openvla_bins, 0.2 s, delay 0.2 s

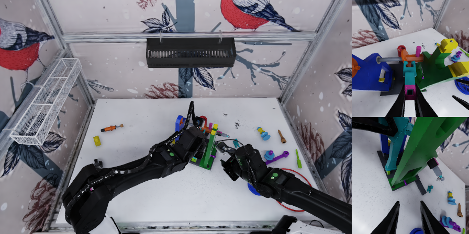R 204 166 811, -28 -14 95, 72 -68 11, 40. L 86 91 814, 37 -21 90, 90 33 -29, 16. Camera 876, 0 -65 -76

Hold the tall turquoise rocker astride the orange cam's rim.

128 128 128 128 128 128 113 128 128 128 128 128 128 29
